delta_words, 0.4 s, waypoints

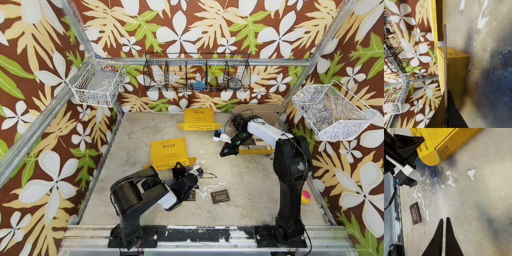R 164 718 405, -58 78 -24, 22 44 87, 3. L -71 746 363, -18 28 94, 5 96 -28, 2. Camera 802, 0 77 63, 100 0 0

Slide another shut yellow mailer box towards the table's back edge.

R right 53 up 35 away 26 tipaway 15 ccw 6 tipright 6 open 3 L left 51 up 3 away 44 ccw 1 close 2
